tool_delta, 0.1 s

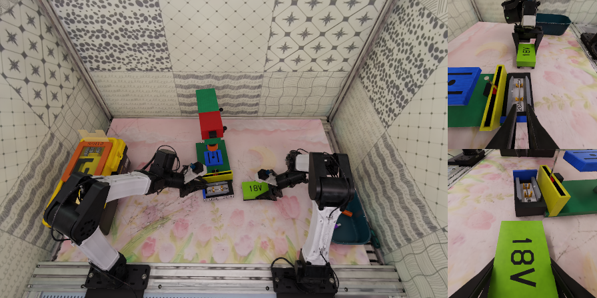R 135 857 437, -83 56 -6, -7 0 100, 66. L -80 789 425, 85 52 13, 15 0 -99, 16. Camera 883, 0 80 60, 100 0 0

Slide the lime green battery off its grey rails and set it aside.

R498503501499501500459 L500500500500500500500
